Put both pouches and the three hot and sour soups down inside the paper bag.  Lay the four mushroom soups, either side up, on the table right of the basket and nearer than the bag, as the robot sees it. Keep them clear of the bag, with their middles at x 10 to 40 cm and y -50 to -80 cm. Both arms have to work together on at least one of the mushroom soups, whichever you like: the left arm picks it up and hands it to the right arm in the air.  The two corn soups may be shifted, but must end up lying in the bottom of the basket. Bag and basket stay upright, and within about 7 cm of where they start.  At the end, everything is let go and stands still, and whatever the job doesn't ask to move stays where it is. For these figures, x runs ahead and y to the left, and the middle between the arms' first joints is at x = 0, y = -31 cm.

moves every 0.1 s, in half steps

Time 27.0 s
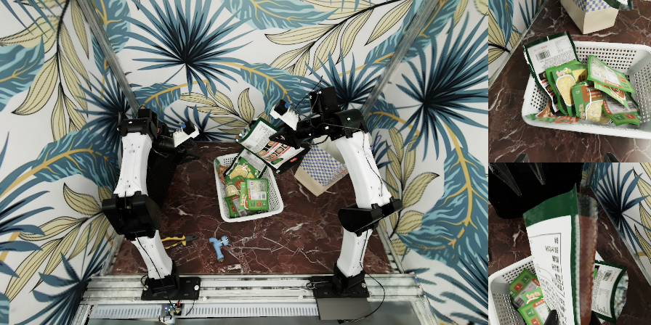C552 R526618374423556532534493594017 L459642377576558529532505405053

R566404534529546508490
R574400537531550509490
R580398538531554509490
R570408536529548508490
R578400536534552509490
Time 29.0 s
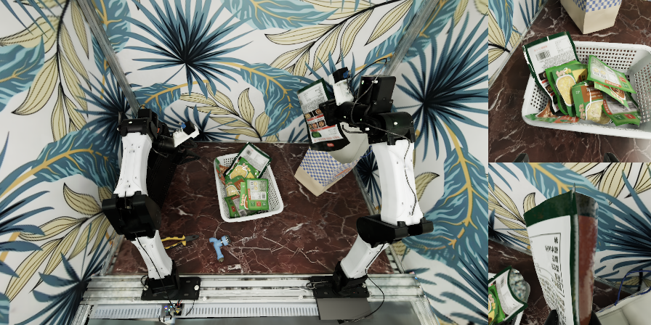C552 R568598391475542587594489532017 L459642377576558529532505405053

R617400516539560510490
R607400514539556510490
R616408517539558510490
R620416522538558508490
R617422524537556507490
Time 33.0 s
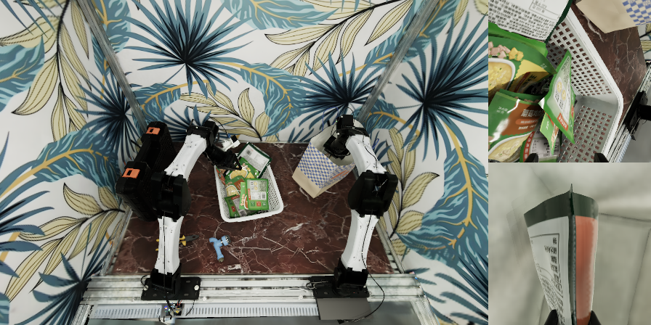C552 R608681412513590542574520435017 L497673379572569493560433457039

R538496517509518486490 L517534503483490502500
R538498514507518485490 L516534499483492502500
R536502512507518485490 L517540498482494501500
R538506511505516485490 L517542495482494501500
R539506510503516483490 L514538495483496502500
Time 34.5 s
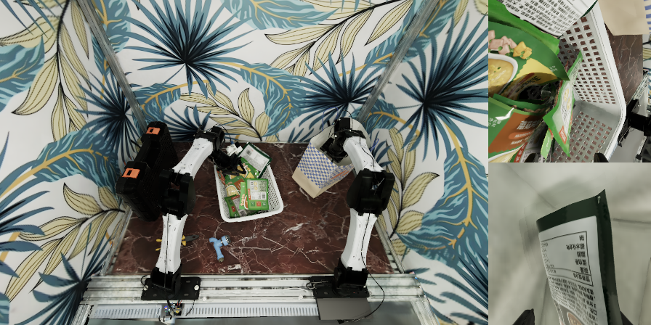C552 R610686414516589542570520432055 L501682379571569488564429471039

R530492499500510486500 L504508496
R523494498500508489500 L501506499
R516496496500506492500
R510498499500502494500
R504498499
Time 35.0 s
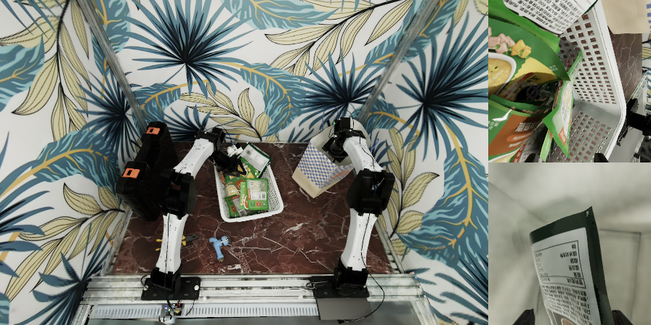C552 R613685414523588542569516429055 L502683378572569487564428472039

hold
hold
hold
L506514500514496495500
L513530499527492488500
L521532502543488481500
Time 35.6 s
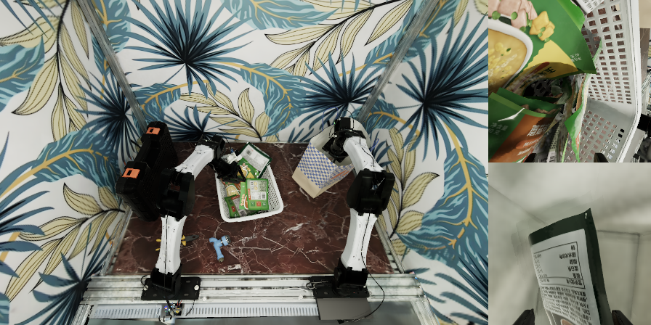C552 R613685414523588542568516429055 L501693373572568486564427476039

L533500526564486475500
L552478552567488475500
R496500498 L566480564560490479500
R497498500 L558482564544494486500
R497496500 L537486551531494492500
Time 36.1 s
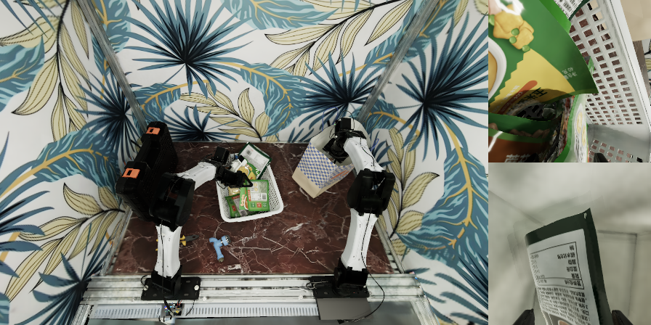C552 R614686413523588541568515429055 L511697374580560504557427461039

R496464501504498496500 L513486543523492498462
R496434501510496490500 L501492533516492502462
R496404501515492486500 L496494525511494503484
R496404504515494486500 L492502527515494507487
R494392503519492482500 L492504527518496510488
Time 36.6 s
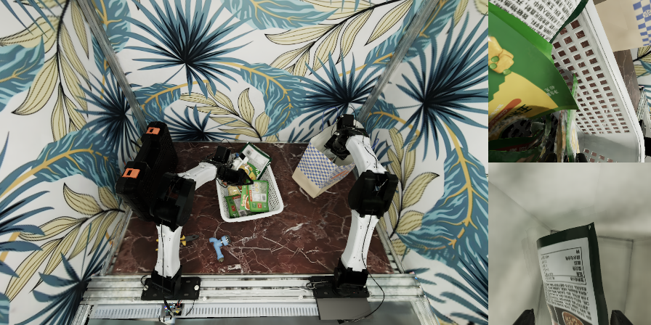C552 R613677414525585546571516432055 L513694375583556504553424462012

R494392497518492478500 L491506528519496512489
R496392490516492476500 L491506528519496512489
R500418492510496479500 L491506528519496512490
R495404483515492472500 L481474524519496512490
R487388474518488467500 L473444518519496512490
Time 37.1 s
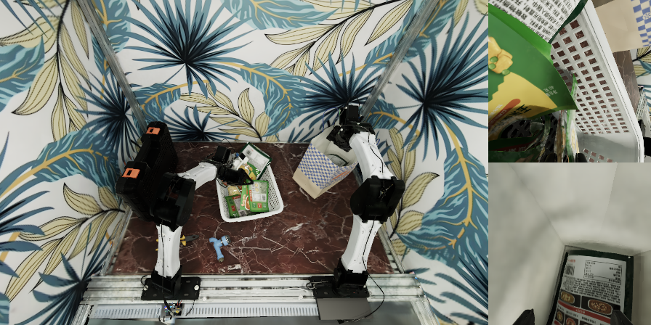C552 R611660413530577556577515438055 L513694375583556504553424462012

R462376456520482460500 L468404516519496512490
R442372447522476457500 L467372512518496510490
R438402446518478461500 L473362509514494509491
R445432450511480468500 L477358502506494503491
R452454458505484470500 L483364494
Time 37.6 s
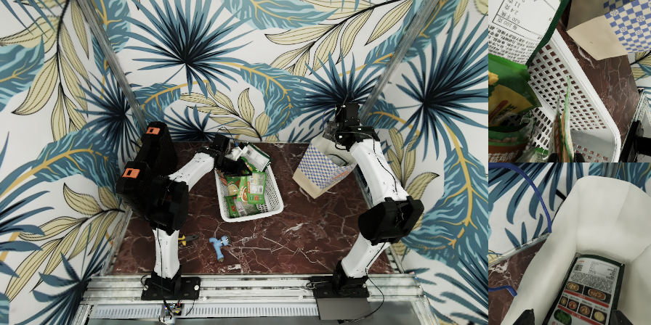C552 R597639402533562571589505455055 L511678378580560508557429459009

R471476472501492477500 L485394493499496499492
R468476467501490480500 L485416484490494498492
R466470458499490482500 L482430478480492497492
R455464446501486480500 L484428477475490494492
R464466457502490484500 L486434483479490492492
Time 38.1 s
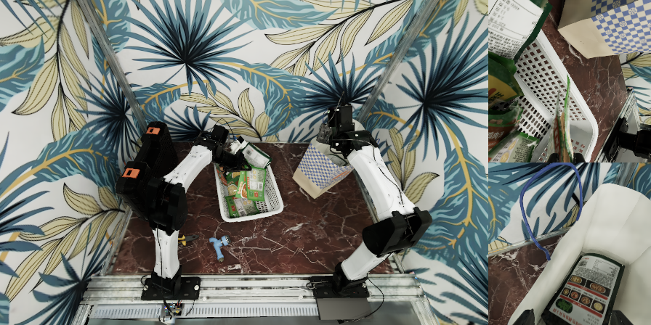C552 R587633394530558576594498465055 L509669376579561505559427466009

R469474452499490484500 L489444480475490491492
R469480450495490483500 L491452479472490491492
R458482441492486480500 L492450477468490489492
R467486451492488483500 L493454484475492488492
R470486448495488483500 L493460484472492488492
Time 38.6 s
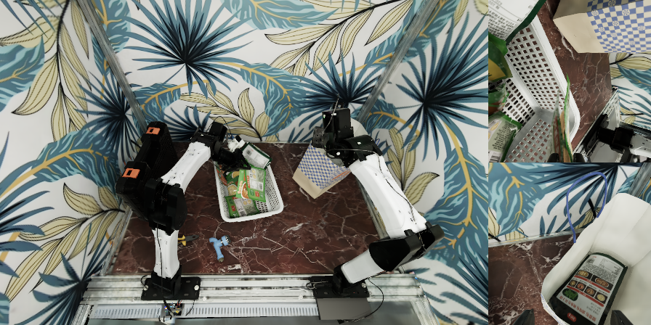C552 R577625385524554580597492476055 L509664373580560501559422480009

R469486447495488480500 L493468481468492489492
R455484438495482477500 L495466480465490489492
R467488451496486482500 L495466483472492491492
R470488451498488480500 L493462481471492489492
R467490448498486477500 L493460481469490488492
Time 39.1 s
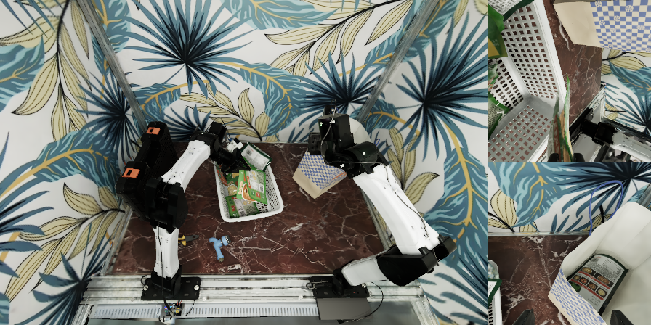C552 R568620375517551584598485489055 L508663370581559494558419495009

R451490442498480474500 L492460480464488488492
R469494455498486480500 L495464483471490489492
R473494457498486480500 L496462482469492488492
R467496454499484479500 L496462482468490489492
R451498442499478476500 L494462479464490488492
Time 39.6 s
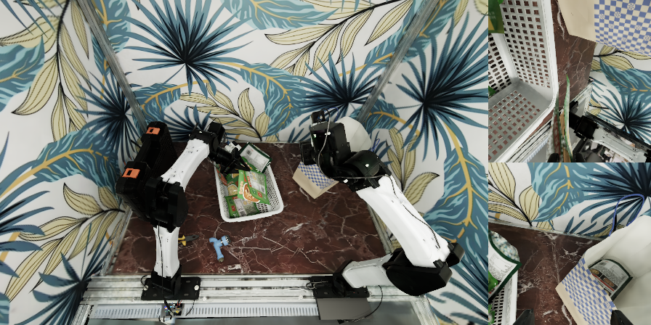C552 R557617364507549587597476506055 L508661367583555489556418512009

R466500458499486479500 L493464484471492489492
R471502458501488480500 L495462483469492488492
R467506457499486479500 L493462481466490488492
R452506443501480477500 L495460477461488488492
R469506458501486480500 L493462481469490488492
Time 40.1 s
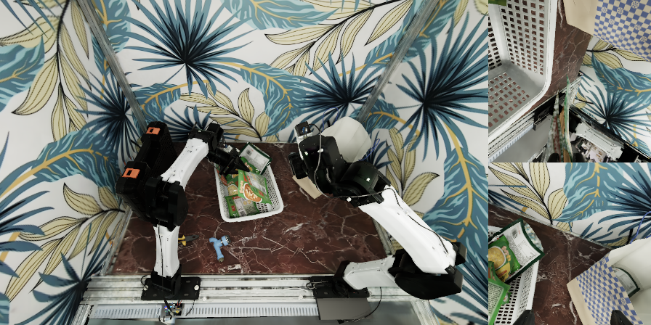C552 R546615354496547588592469522055 L507659365585551485553420527009

R473510460501488480500 L495462480468490489492
R469514455502486479500 L494462479465490489492
R453516442502478479500 L494460476461490488492
R470514460502486482500 L492462480468492489492
R476512460502486482505 L492462480465490489492
